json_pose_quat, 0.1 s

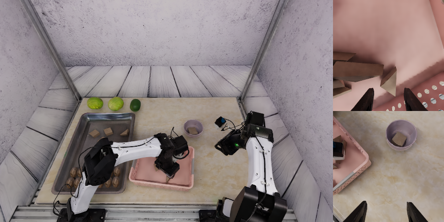R 266 -312 190, 43 37 -82, 64 -77 -1, 55. L 187 -72 44, -9 -8 -99, -66 -74 12, 40. Camera -166 -79 887, 67 2 -74, 1 -100 -2
{"right": {"position": [0.266, -0.312, 0.190], "rotation": [0.104, -0.898, -0.325, -0.279], "gripper": 0.055}, "left": {"position": [0.187, -0.072, 0.044], "rotation": [0.055, 0.934, -0.353, -0.028], "gripper": 0.040}}

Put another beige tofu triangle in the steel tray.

{"right": {"position": [0.266, -0.312, 0.191], "rotation": [0.104, -0.898, -0.324, -0.279]}, "left": {"position": [0.184, -0.073, 0.030], "rotation": [0.057, 0.933, -0.355, -0.027], "gripper": 0.041}}
